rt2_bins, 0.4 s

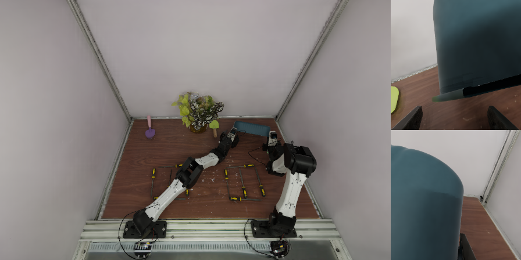R 507 -421 72, 99 -12 -6, -11 -98 18, 6. L 565 -191 37, 89 -44 -14, -46 -87 -17, 75. Camera -126 50 897, 65 1 -76, 0 -100 -2

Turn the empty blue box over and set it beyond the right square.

0 128 128 128 128 128 128 255 128 127 128 129 129 128 46
